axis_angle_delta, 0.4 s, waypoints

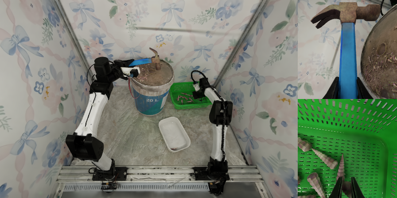R 600 -357 41, 48 -6 -87, 20 -96 18, 14. L 461 163 479, 74 -67 -2, -20 -19 -96, 25. Camera -119 78 884, 63 -1 -78, 0 -100 1

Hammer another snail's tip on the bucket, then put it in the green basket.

right position: -0.2 0.2 -0.5; rotation: 0.63 0.77 -0.12 1.0; gripper: 0.0
left position: 0.0 0.0 0.0; rotation: -0.40 0.88 0.27 0.1; gripper: 0.0
